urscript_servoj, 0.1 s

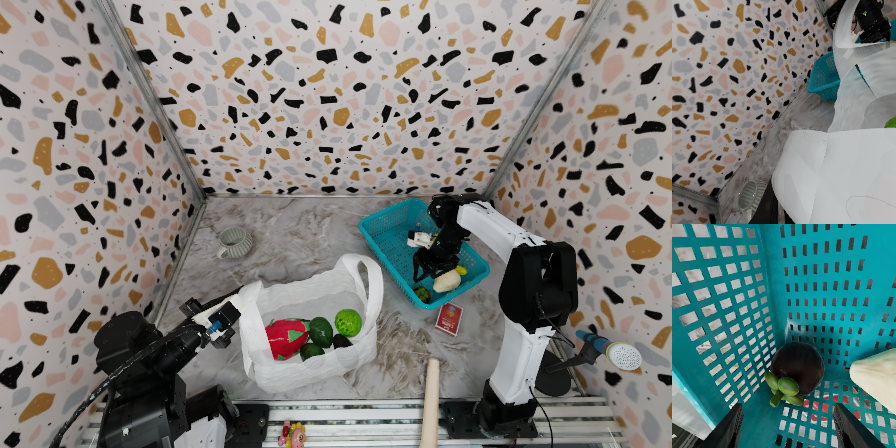R joints 9 117 96 -81 -16 -15, 327 -209 102, -25 24 -94, 34 -89 -31, 65. L joints 24 20 39 -38 56 52, 184 235 302, 82 -55 -17, -53 -61 -59, 6. Camera -54 60 794, 64 -2 -77, -1 -100 1
servoj([0.1520, 2.0409, 1.6693, -1.4191, -0.2755, -0.2687]) # right
rq_move(96) # right
servoj([0.4222, 0.3427, 0.6725, -0.6585, 0.9827, 0.9083]) # left
rq_move(240) # left

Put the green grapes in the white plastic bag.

servoj([0.1492, 2.0865, 1.6336, -1.3971, -0.2352, -0.0582]) # right
rq_move(94) # right
rq_move(255) # left
